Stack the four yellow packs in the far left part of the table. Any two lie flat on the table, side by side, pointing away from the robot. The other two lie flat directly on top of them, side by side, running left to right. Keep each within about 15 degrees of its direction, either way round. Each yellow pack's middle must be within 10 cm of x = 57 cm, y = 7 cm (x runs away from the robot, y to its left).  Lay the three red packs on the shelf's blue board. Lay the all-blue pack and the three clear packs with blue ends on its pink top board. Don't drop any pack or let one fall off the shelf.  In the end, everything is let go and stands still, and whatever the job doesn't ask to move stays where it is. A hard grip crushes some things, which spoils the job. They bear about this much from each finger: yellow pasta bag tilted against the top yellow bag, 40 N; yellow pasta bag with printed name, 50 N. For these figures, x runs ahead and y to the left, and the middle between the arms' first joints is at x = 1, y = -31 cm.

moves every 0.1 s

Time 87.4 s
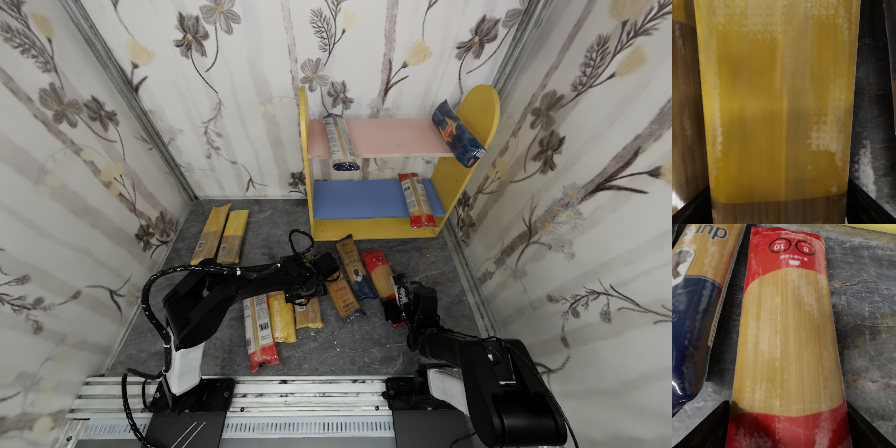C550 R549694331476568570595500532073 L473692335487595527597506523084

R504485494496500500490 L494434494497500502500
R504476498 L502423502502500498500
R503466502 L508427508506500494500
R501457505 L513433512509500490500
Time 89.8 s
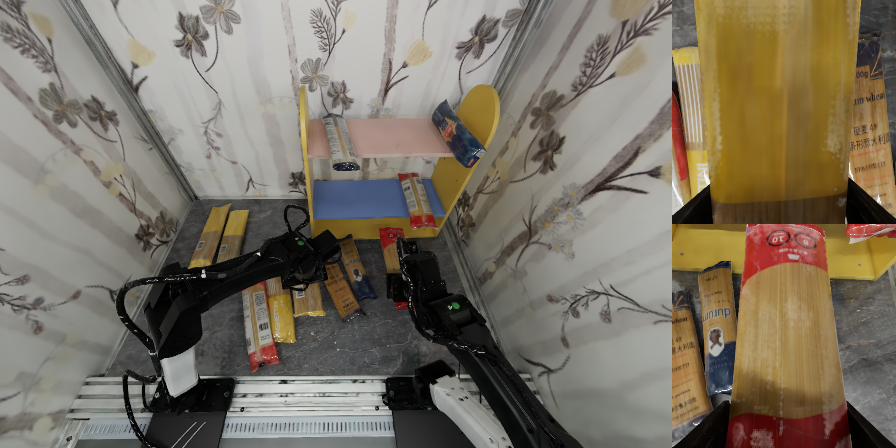C550 R548653330499573568600496505073 L475669336491595530597501524084

R493456525521501506490 L500503501
R494469520516500505490 L500503501
R494478516512500504490 L499503500
R495484513509499503490 L499503500
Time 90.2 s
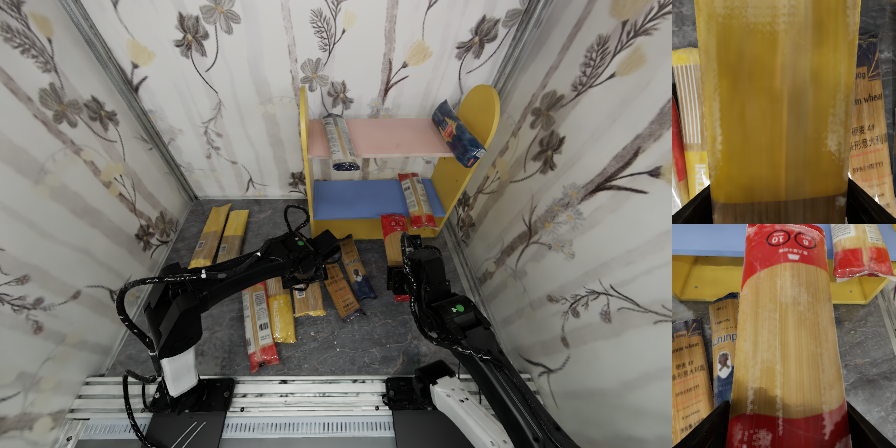C550 R547646333498566575600498504073 L475669337492595530597501524084

R496487511507499502490 L499503500
R496489508506499502490 L498503500
R497492506504499501490 L498503500
R498495504 L498503500
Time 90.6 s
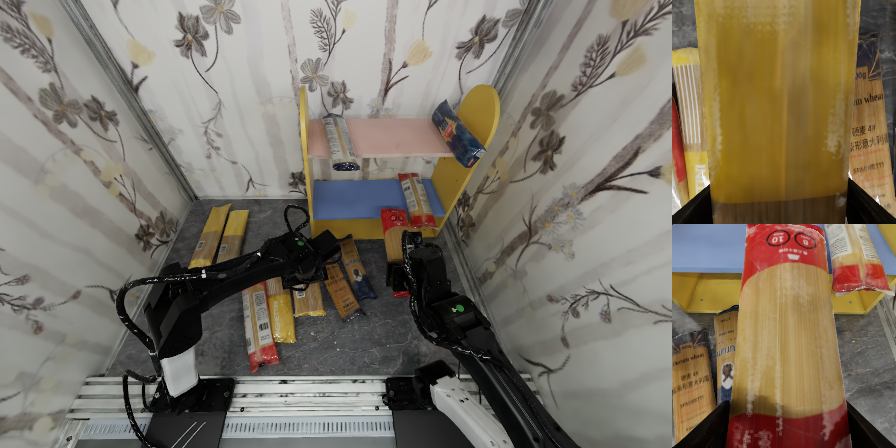C550 R547644335497563578600500504073 L475669337492595530597501523084

R499498502 L499502499
hold
hold
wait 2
R496497512502498501490 L493500507501496499500
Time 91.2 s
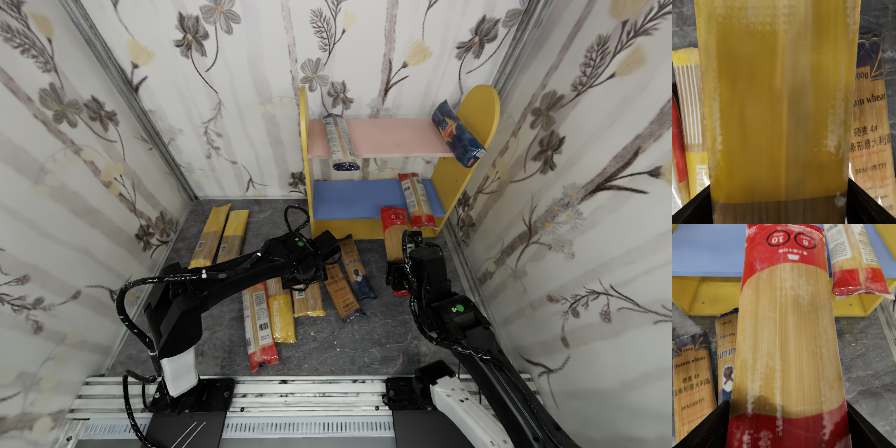C550 R547643336497562579600500504073 L475669336491595530597501523084

R493492524505497502490 L487499513503492498500
R492493544505497502490 L465497526505484496500
R494493558505498502490 L445493537507476494500
R495496566504499501490 L426487545509469493500
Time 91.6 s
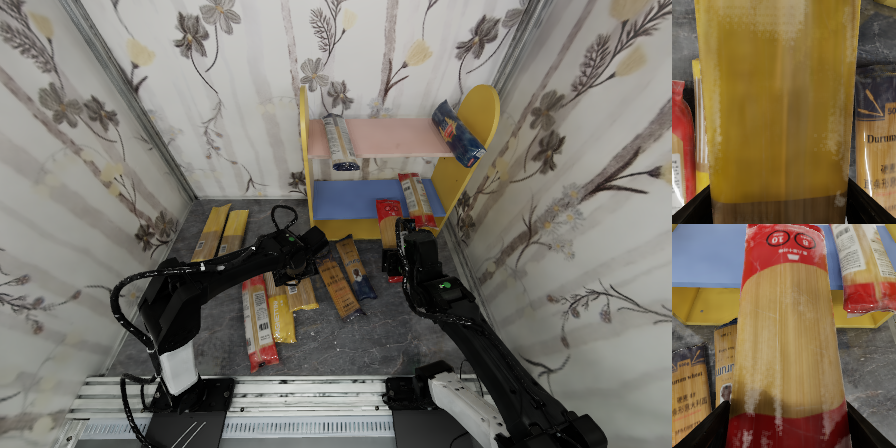C550 R545645349495563578600500506073 L463673343487595528593501538084

R496498567503499501490 L419478549512465491500
R496499566502499501490 L421474550514465491500
R497500566501499501490 L424476550514465491500
R497501566501499500490 L427481551512466492500
